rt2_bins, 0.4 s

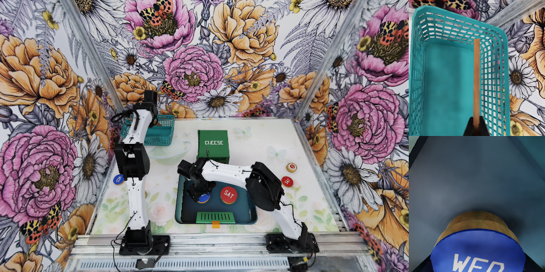R 210 68 39, 0 0 -100, 65 -76 0, 79. L 569 381 185, 47 47 -75, 86 -6 50, 5. Camera -133 47 886, 64 1 -77, -1 -100 -2

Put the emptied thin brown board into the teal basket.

0 128 128 128 128 128 128 62 129 128 126 128 128 128 255
